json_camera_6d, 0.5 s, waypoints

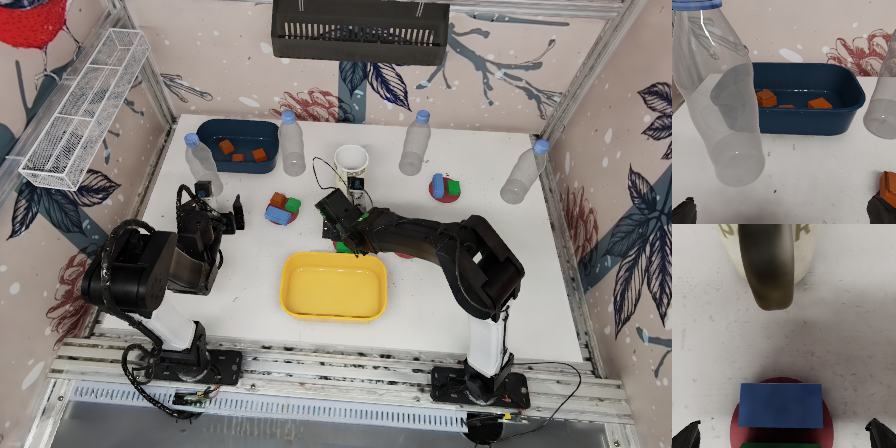R 42 -1 1029, 2 -13 99, 100 8 -1, 91. L -287 -60 1012, -2 -72 70, 100 0 3, 91. Camera 946, 1 -53 -85
{"right": {"position": [0.042, -0.001, 1.029], "rotation": [0.076, -0.988, -0.133, 0.997, 0.078, -0.009], "gripper": 0.091}, "left": {"position": [-0.287, -0.060, 1.012], "rotation": [0.026, -0.699, -0.715, 0.999, 0.005, 0.031], "gripper": 0.091}}

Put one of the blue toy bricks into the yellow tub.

{"right": {"position": [0.035, 0.008, 1.067], "rotation": [0.068, -0.987, -0.145, 0.997, 0.074, -0.030], "gripper": 0.091}, "left": {"position": [-0.287, -0.060, 1.012], "rotation": [0.026, -0.699, -0.715, 0.999, 0.005, 0.031], "gripper": 0.091}}
